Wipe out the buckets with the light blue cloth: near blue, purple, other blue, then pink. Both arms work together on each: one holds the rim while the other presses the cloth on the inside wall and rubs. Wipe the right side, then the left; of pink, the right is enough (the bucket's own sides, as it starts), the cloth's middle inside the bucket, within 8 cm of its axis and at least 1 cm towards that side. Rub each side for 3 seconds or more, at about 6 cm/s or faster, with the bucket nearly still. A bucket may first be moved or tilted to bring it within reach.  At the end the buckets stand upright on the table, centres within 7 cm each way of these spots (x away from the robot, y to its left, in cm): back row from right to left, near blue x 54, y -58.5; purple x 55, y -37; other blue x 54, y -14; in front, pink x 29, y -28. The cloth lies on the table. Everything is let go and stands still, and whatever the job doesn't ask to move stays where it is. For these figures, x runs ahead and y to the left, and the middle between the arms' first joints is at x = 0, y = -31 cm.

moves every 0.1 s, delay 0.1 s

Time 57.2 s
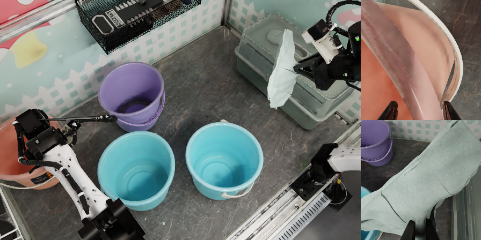C559 R576642381443561555569499573009 L404698339457588522577548459042

R500502499 L501497500
L501496500
L500496500
L501496500
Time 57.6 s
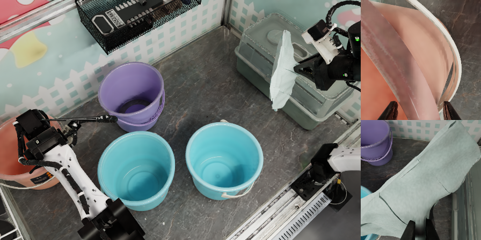C559 R576643380443562554569500573009 L404698339457588521577548458042

L501496500
L501497500
L500498500
hold
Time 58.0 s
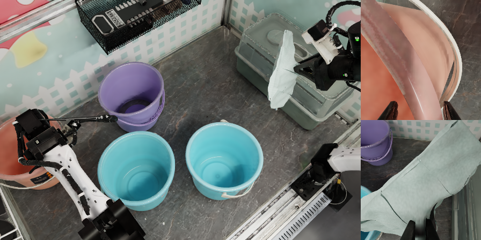C559 R576643380443562554569500572009 L404697339457588522577548459042

hold
hold
hold
hold
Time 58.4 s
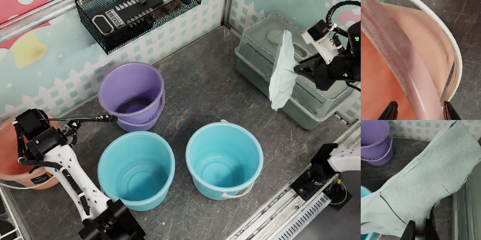C559 R576643380443562554569500572009 L404697339457587522577549459042

hold
hold
hold
hold
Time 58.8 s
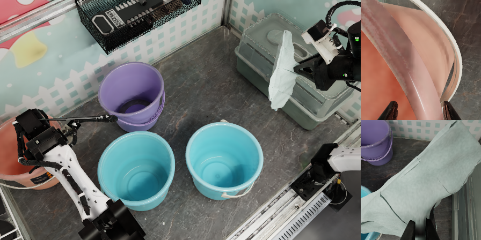C559 R576643380443562554569500573009 L404697339457587522577549459042

hold
hold
hold
L502496500
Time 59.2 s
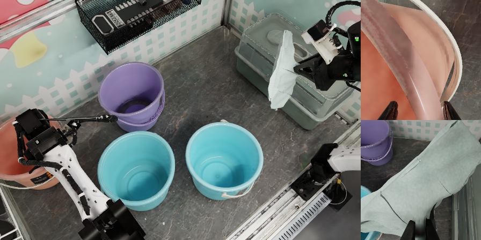C559 R576643380443562554569500573009 L404697339457587522577549459042

L504492498
L509477496500500500505
L513463493500500500505
L525454490501501500500
